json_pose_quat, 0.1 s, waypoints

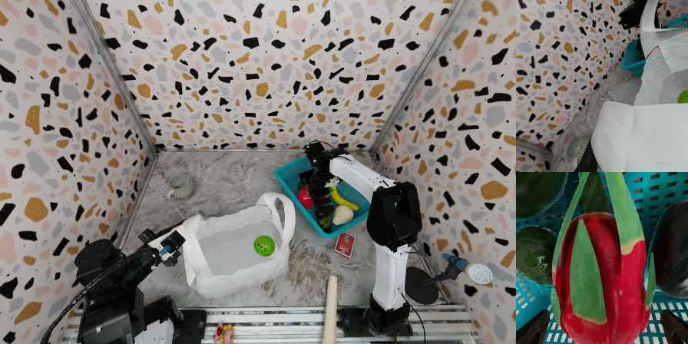R 419 -166 82, 11 7 -99, -94 -31 -12, 104. L 188 238 296, 83 -53 -17, -52 -62 -58, 7. Camera -54 60 794, 64 -2 -77, -1 -100 1
{"right": {"position": [0.419, -0.166, 0.082], "rotation": [0.058, -0.810, 0.583, -0.024], "gripper": 0.104}, "left": {"position": [0.188, 0.238, 0.296], "rotation": [0.020, -0.631, 0.433, -0.643], "gripper": 0.007}}

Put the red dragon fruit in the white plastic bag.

{"right": {"position": [0.421, -0.164, 0.068], "rotation": [0.066, -0.816, 0.574, -0.031], "gripper": 0.105}, "left": {"position": [0.185, 0.235, 0.301], "rotation": [0.020, -0.626, 0.438, -0.644], "gripper": 0.000}}
